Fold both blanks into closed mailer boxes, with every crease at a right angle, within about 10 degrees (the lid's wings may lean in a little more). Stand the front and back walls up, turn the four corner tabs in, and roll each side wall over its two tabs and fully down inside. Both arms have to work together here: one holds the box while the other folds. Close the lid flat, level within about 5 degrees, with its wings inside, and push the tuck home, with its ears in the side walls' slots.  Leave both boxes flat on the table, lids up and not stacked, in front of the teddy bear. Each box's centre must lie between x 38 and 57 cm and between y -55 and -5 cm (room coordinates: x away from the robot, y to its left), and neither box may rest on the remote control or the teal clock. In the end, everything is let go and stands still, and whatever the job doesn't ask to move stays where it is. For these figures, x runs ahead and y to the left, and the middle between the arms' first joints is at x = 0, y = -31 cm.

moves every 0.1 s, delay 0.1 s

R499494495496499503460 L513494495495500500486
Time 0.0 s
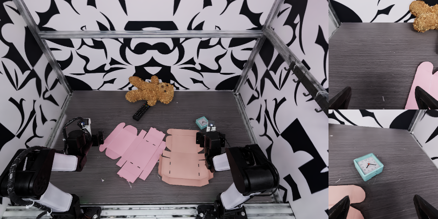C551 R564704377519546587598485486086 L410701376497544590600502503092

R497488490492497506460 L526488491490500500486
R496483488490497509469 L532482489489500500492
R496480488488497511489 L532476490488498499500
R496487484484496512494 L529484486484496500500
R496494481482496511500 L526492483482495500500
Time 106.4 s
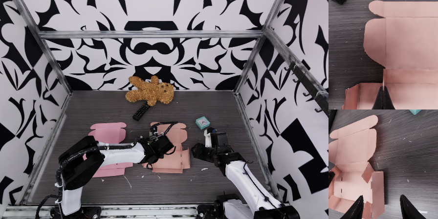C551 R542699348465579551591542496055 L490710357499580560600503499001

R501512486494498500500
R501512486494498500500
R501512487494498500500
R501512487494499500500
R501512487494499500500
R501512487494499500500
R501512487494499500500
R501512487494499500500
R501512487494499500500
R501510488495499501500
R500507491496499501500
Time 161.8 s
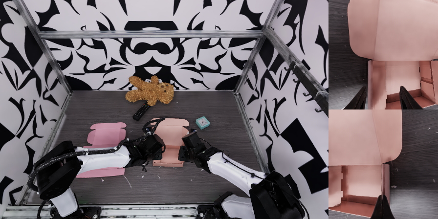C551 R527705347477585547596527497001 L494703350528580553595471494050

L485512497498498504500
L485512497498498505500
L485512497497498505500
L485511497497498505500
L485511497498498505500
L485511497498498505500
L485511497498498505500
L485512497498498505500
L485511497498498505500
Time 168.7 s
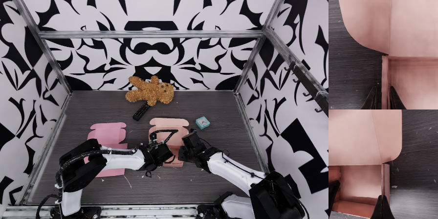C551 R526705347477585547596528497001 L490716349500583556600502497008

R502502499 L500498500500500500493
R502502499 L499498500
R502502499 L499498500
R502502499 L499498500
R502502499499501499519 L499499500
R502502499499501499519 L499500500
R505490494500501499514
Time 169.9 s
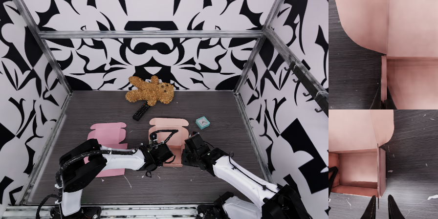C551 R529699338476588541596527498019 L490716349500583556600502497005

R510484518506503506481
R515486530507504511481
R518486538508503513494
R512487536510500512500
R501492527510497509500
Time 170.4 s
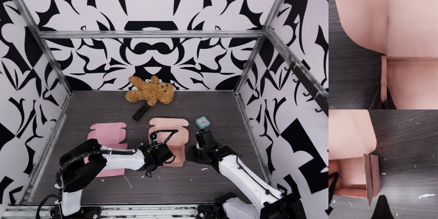C551 R536700344470587539593536490000 L490716349500583556600502497005

R496494521511497506500
R495496518511497503500
R498491519511499502500
R499490520511500501500
R500490520511501501500
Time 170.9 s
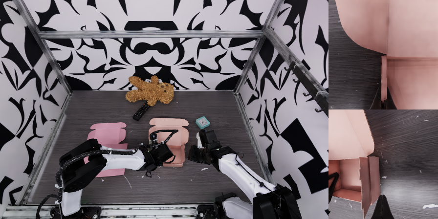C551 R535703344465586538592540494000 L490716349500583556600502497005

R501493518511502500500
R501494517510502500500
R501494518510502500500
R501491519510502500500
R501488519510502500500
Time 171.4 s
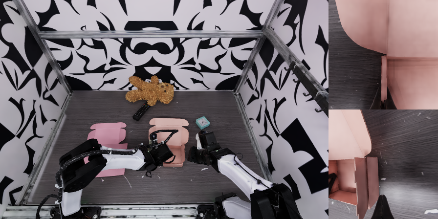C551 R535707344465586538592540494000 L490716349500583556600502497005

R501485519510502500500
R501485518510502500500
R501485517510502500500
R501485517510502500500
R501486517510502500500
R501486517510502500500
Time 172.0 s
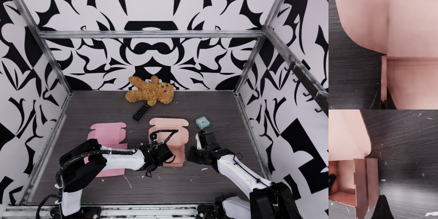C551 R534707345465585539591540494000 L490716349500583556600502497005

R502486517510502500500
R502485517509502500500
R501485517509502500500
R501485517509502500500
R501485517509502500500
R501485517509502500500
R501485517509502500500
R502486516509502500500
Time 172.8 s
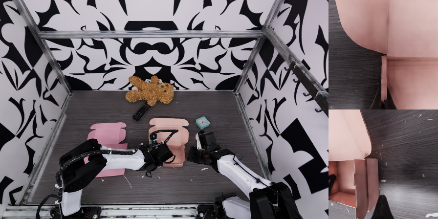C551 R534706345465585540591541495000 L490716349500583556600502497005

R502487513508502499500
R502489511506502499500
R502491508505501499500
R501492507504501500500
R501492507504501500500
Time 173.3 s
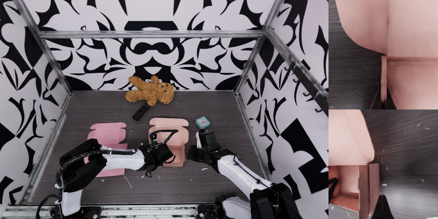C551 R535705347465583543591540495000 L490716349500583556600502497005

R501492507504501500500
R501492506503501500500
R501492506503501500500
R501492506503501500500
R501492506503501500500
R494492506504501500500
R486492507504501500500
R480491508505502500500
R477492508505503500500
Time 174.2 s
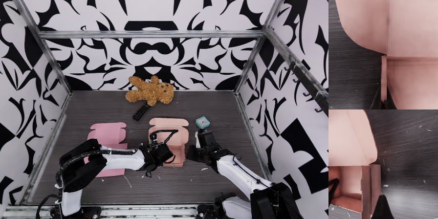C551 R530704347465582545592540498000 L490716349500583556600501497005

R478493509505504500500
R479493510504505500500
R484499511505505499516
R488506511505505497516
R497509509505505497532
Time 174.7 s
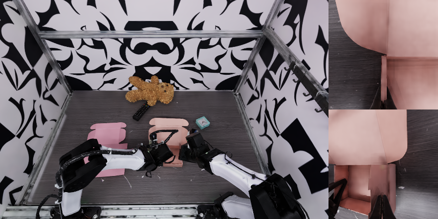C551 R523706348468582547593538498020 L490716349500583556600501497005

R505511507504504497521
R508513504504504496521
R508516502503503495511
R506518502503503494506
R505517502504503494500
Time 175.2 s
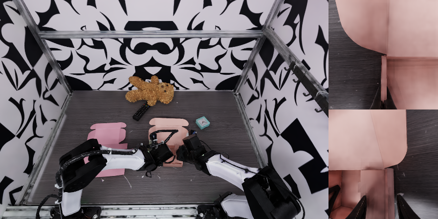C551 R525710349472582550594535496046 L490716349500583556600501497005

R503517502504502494500
R503516502503501495500
R503516502502501495500
R503515502502501496500
R503511501502501496500 L500500500500500500527
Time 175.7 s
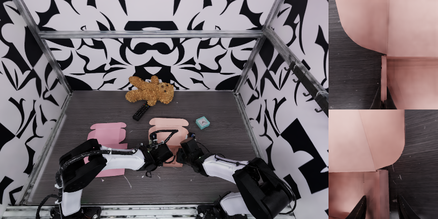C551 R525716350476582552595530496046 L490716349500583556600501497005

R503507500502501497500 L500500499500500500527
R502504500 L501499500500500500519
R502504499 L504497502
R503504498 L505497503
R503505497 L506496503502500498500
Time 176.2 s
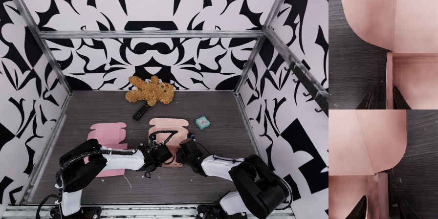C551 R525716351477581553596529496046 L488717348498583555600504497030

R503505497 L506487500502500497500
R503505497 L506478496502500497500
R503505497 L507469492502500497500
R503505496 L508464491503500496500
R503504497500500495474 L506457492503500496500
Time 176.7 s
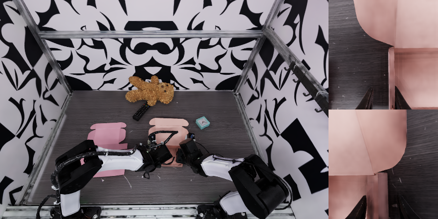C551 R525717350478582554596529496046 L487712345498584554600505496030

R502502498501500493474 L504451494503499496500
R502501499501501491486 L503450497503499496500
R503500500501501489500 L498457502502499490510
R503498502501502487500 L493467507500499485510
R504496504502502486500 L489475510497500480506
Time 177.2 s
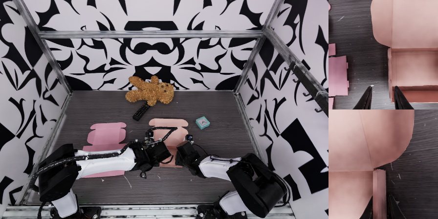C551 R525718349485583554598520498020 L484698342502583555600500496039

R504496503502502485500 L490480512495501478500
R506498502502502485500 L498482511496503477500
R507498501501503486500 L506482509497505477500
R507498501501503488500 L510483508498506479500
R507497502501503491500 L514486507499506484500
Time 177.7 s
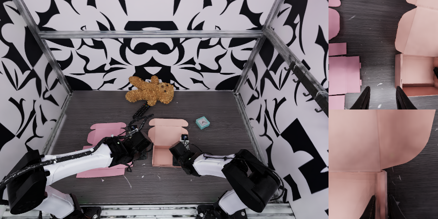C551 R525718350498582557600504499020 L474693345518585549598479501040

R506497502501503494500 L515486507500505485500
R505498501500503496500 L514486507501505486500
R503498501500502497500 L510485508501504486500
R503498501 L510483510502504485500
R502498501 L511482510502504485500
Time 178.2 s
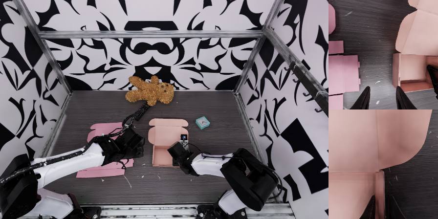C551 R525718350500582557600501498020 L473692345526585546595470502040

R502498501 L511484510502504487500
R502498501 L514485509503504489500
R502498501 L515486508504504491500
R502498501 L515487507504504492500
R502498501 L514487508505503492500
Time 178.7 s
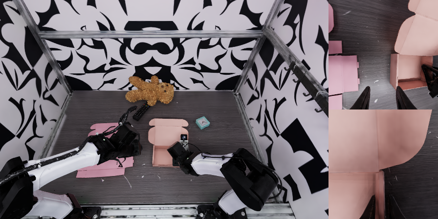C551 R526717350501582557600500497020 L472691345531585544594465502040

R502499501 L514487508505503493500
L514487509505503493500
L514487509505503493500
L514487509505503493500
L514487509505503493500
L514486509505503493500
L514487509505503493500
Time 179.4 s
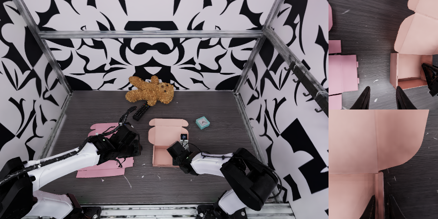C551 R526717350502582557600499497020 L473691345532584543593464501040

L512488509505502494500
L511488508504502494500
L510489508504501495500
L510489508504501495500
L510489508504501495500
L510489508504501495500
L510489508504501495500
L510489508504501495500
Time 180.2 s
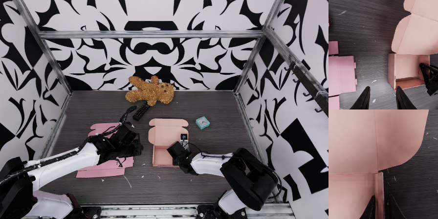C551 R526717350502582557600499497020 L474690346533583544593463500040

L509490507504501495500
L507491506503501496500
L505493504502501497500
L503495503
L502495502
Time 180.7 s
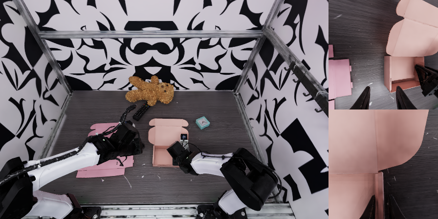C551 R526717350502582557600499497020 L475689347536581546592460499040

L502496502
L502496502
R500499502 L508501490505506503461
R500498505 L515507477508512507461
R499498505 L513508478508511507483
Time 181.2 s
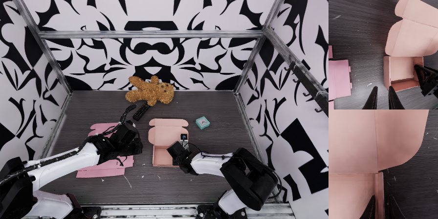C551 R526717350502582557600499497020 L477689345537581546592461493000

R500498506500499500500 L513512475510513509500
R501499506 L512513476512513510500
R502499505 L508510483511510509500
R500500503500498500480 L512511480512512509500
R499500501499497500480 L514513481514513510500
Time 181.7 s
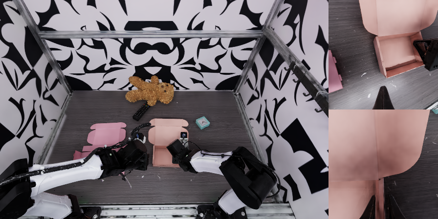C551 R526716352503582557600499496007 L484694333538580546592472472000

R499500501499498501493 L509513486512510509500
L515520488512512511500
L519526492513512512500
L515524496511509511500
L519526491511512511500
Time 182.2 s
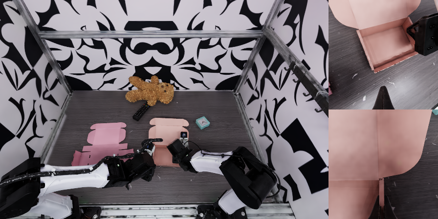C551 R526716353503582557600499496005 L492701326538578549586488451000

L520523493513512510500
L517521495511510509500
R499501499 L511520500508507507500
R499503499 L504515510506502503500
R499503499 L502516513505500502500
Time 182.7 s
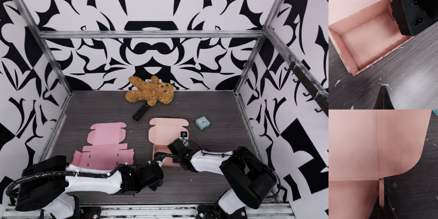C551 R526716353502582557600500497005 L497707324539577550580498441000

R499503499 L499521513504499502500
R500503499 L496519510503499503500
R500502498 L496514509502499503500
R500502498 L497508510
R500503498 L497507511
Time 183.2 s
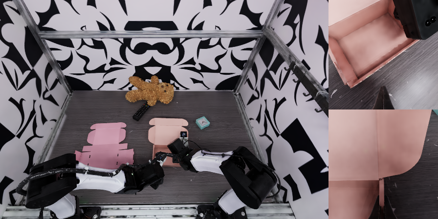C551 R526716353501582557600500498005 L497711328539576552581499441000

R500502499 L498508510
R500502499 L499508509
R500503498 L500507509
R500503498 L502505509
R500503498 L503504510
